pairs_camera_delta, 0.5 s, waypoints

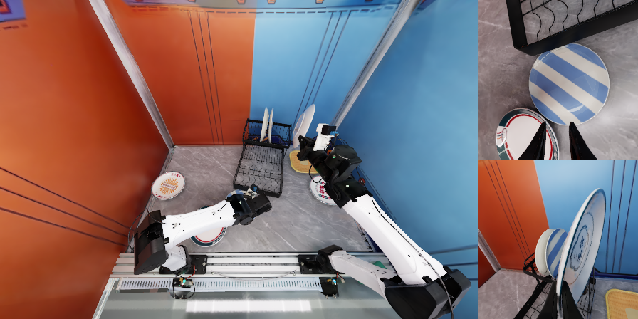R 254 -85 581, -25 -74 62, 95 -9 28, 6. L 9 221 674, -5 15 99, 86 51 -4, 28. Camera 795, 0 -65 -76

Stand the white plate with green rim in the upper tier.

R: position x=-37 y=-57 z=+8 rotation rx=+4.6 ry=-8.8 rz=-3.9 grip=-6 | L: position x=-25 y=+62 z=-16 rotation rx=-7.2 ry=-17.6 rz=+4.4 grip=+1
